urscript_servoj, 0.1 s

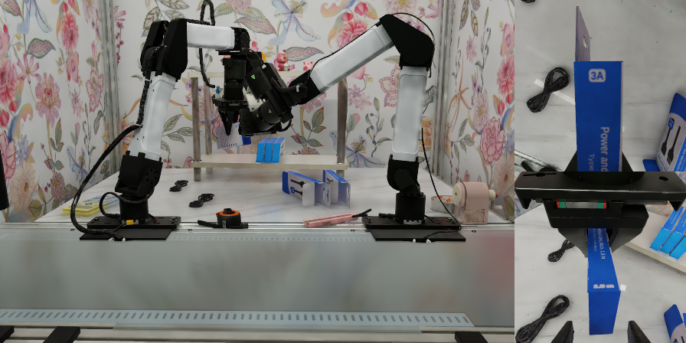R joints 76 86 53 1 44 21, 216 59 198, 82 43 -38, 47 -88 4, 40. L joints -36 109 108 -87 -6 -68, 303 110 187, 9 7 -99, 53 -85 -1, 21. Camera -1071 -17 333, 98 4 -19, 4 -100 -1
servoj([1.3249, 1.5095, 0.9266, 0.0250, 0.7687, 0.3688]) # right
rq_move(147) # right
servoj([-0.6244, 1.8951, 1.8847, -1.5186, -0.1028, -1.1786]) # left
rq_move(198) # left

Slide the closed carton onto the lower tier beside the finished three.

servoj([1.3243, 1.5099, 0.9307, -0.0262, 0.7981, 0.3753]) # right
rq_move(146) # right
servoj([-0.6965, 1.8908, 1.8789, -1.5175, -0.1029, -1.1812]) # left
rq_move(201) # left
